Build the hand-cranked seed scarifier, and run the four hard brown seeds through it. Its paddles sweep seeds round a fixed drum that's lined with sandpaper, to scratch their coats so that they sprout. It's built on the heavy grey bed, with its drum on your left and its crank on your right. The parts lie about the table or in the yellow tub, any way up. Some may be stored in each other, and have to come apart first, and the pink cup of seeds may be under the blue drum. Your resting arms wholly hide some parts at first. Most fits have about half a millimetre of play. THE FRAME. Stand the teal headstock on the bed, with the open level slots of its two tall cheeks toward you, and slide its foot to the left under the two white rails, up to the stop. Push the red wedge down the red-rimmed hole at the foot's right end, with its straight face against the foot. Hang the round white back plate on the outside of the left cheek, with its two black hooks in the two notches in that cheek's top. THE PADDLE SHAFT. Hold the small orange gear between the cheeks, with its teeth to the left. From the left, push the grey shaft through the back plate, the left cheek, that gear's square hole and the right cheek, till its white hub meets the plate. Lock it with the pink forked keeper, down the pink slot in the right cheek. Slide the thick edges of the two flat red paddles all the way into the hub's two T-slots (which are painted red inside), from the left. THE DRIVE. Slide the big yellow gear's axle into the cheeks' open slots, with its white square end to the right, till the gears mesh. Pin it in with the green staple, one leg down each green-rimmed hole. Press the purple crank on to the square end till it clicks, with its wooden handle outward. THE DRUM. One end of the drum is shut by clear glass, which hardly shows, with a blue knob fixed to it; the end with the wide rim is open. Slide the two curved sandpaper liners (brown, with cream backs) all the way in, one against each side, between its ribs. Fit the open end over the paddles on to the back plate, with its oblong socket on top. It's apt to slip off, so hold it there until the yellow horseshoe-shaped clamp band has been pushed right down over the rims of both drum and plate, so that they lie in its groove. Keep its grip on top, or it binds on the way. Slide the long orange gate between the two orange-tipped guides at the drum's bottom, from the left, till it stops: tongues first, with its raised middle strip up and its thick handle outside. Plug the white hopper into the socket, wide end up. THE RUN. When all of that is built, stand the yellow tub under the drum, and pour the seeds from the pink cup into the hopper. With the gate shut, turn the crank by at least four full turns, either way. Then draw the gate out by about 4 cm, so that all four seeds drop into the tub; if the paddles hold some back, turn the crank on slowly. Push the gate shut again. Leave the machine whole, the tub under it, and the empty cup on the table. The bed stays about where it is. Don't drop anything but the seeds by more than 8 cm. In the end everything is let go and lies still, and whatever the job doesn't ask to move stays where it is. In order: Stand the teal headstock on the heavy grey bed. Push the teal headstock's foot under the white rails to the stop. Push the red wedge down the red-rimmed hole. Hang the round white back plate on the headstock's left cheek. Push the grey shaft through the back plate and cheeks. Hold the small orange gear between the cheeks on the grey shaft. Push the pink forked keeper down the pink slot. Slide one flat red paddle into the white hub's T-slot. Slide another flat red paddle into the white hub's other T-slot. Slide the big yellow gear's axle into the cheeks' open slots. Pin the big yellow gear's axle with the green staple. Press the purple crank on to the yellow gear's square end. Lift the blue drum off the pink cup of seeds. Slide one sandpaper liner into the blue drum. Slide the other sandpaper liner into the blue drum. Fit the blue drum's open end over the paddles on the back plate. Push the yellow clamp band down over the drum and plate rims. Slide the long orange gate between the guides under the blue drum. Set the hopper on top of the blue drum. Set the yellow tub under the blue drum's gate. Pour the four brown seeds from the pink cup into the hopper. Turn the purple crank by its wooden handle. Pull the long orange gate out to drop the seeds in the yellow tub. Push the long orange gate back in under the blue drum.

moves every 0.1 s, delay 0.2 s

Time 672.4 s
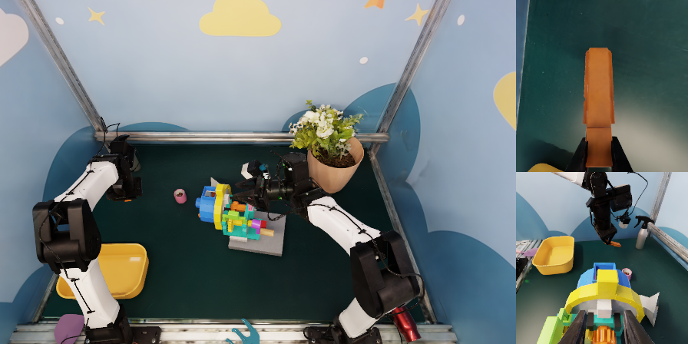C551 R486664365404523515515498599036 L388702383473594520594522526021

L518475491491526492490
L518479490490526491490
L518482490490526491490
L518482490490526490490
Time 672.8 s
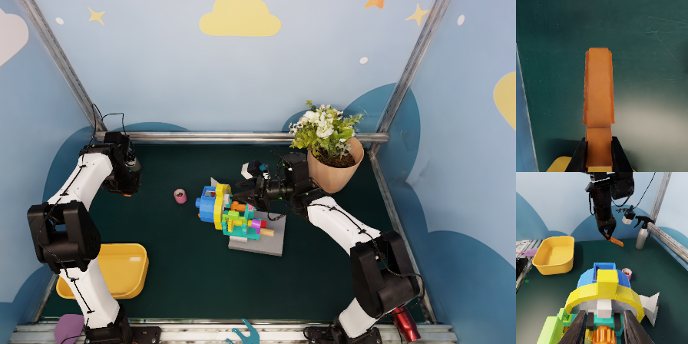C551 R486664365404523515515498599036 L392694383483597519599517502021

L519482489491526489490
L519481489492526489490
L520485488493527488490
L520488488494527488490
